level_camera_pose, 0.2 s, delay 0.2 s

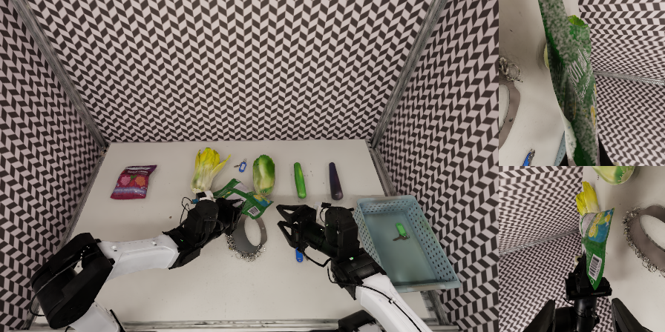R 80 676 380, -69 31 65, 9 93 -35, 51. L -29 732 457, 59 32 74, 15 -95 28, 11. Camera 883, -1 77 64, 100 1 0
R520669345431531565509593465051 L493683364559532574515405528011

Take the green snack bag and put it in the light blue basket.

R521667345432528568507595468052 L497674364566520573507402520006
